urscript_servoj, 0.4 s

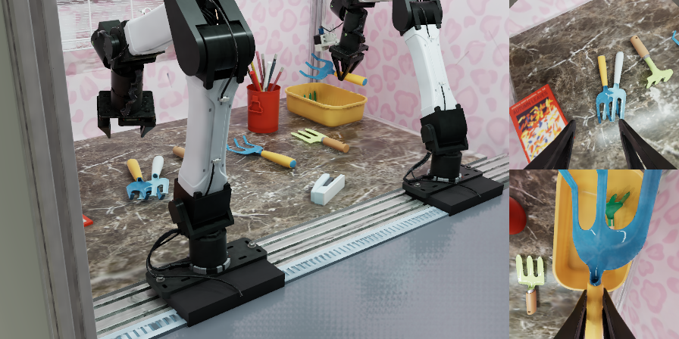R joints -15 123 115 -67 0 -26, 457 -431 143, 24 -6 -97, 16 -98 10, 20. L joints 1 78 56 -37 9 21, 340 284 154, 52 -15 -84, -37 -93 -6, 58. Camera -725 739 562, 74 -54 -40, -59 -81 1
servoj([-0.2659, 2.1431, 2.0011, -1.1751, 0.0005, -0.4477]) # right
rq_move(203) # right
servoj([0.0154, 1.3540, 0.9831, -0.6445, 0.1603, 0.3724]) # left
rq_move(101) # left

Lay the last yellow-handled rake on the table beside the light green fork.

servoj([-0.2083, 1.8814, 1.6221, -1.0696, -0.0630, -0.3521]) # right
rq_move(255) # right
